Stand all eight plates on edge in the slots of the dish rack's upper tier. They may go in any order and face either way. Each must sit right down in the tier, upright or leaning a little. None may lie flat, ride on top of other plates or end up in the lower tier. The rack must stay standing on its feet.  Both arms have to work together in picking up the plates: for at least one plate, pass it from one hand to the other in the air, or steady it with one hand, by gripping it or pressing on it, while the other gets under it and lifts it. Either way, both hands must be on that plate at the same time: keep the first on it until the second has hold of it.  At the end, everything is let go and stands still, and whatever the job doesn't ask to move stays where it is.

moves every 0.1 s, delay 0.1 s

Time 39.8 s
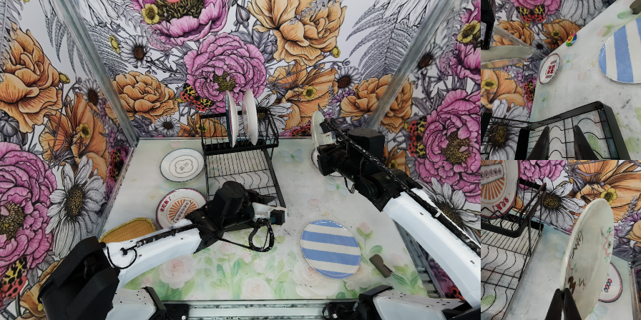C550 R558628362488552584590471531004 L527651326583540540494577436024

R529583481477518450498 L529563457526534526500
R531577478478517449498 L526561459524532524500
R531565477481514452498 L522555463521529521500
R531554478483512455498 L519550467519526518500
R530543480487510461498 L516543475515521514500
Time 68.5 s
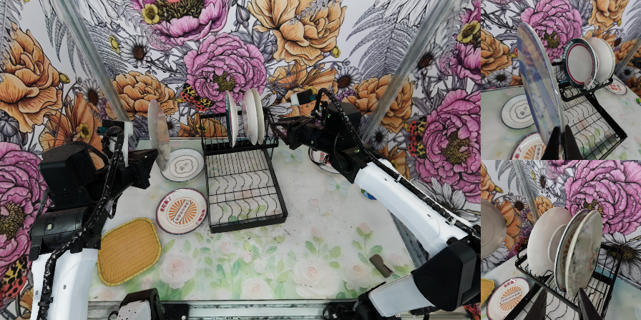C550 R524606372430521568571517568030 L445599338538527588592483465005

R506521498491501497500
R504515497493500498500
R502509498496500499500
R500504498
hold
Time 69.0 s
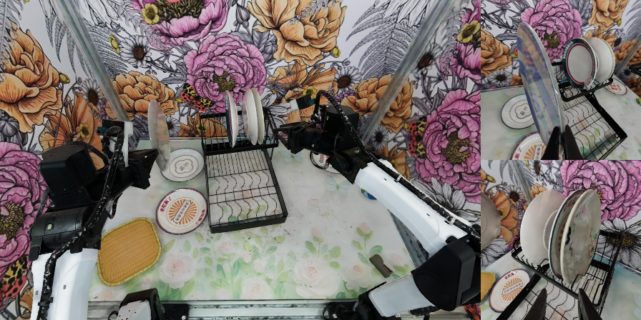C550 R525612371431529567572520566030 L445599338538527588592483465005

R499498499
R499497500
R499497500
R499497500
R499497500
R499497500
R499497500
R500497500
R513507501502502493509 L493501508496493504495
R527517502503505485509 L487502516492487508495
R543538507504509472505 L494490532491483512495
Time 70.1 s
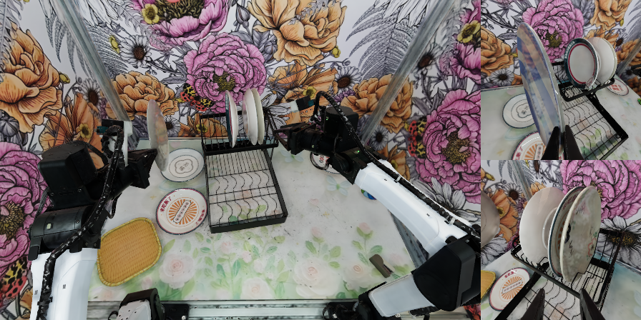C550 R526613371432529567573518566036 L444599339535529589593484468005

R554556513503512462500 L503480544491482514495
R560570517501513454500 L523470551495486510495
R564577517498513450500 L533464553500489505495
R567579517496512449500 L541468543502494496495
R570583517493511449500 L546471533504498489495
